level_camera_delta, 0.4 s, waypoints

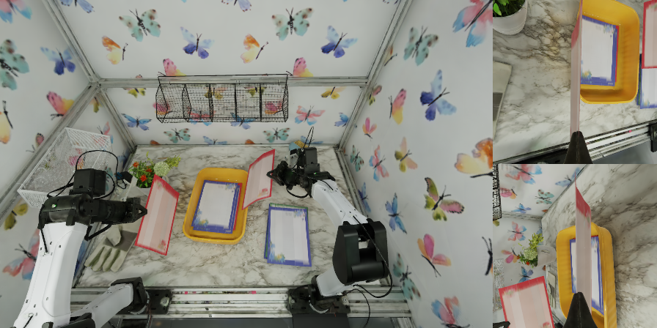R 86 689 514, -68 55 49, 58 81 -11, 1. L -330 631 327, 33 85 42, 94 -34 -6, 1. Camera 901, -1 77 63, 100 1 0

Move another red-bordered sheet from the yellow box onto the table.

R594517562498496494499 L500500500500500500499
